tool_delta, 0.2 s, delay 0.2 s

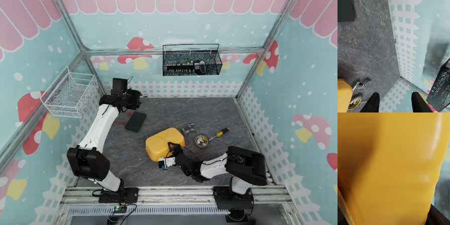R 14 787 354, -50 34 80, -9 -93 34, 68. L -162 577 560, 34 64 68, 13 -75 64, 42. Camera 880, 0 78 62, 100 0 0

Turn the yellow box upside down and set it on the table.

R496464514486495488494 L500500500500500500501
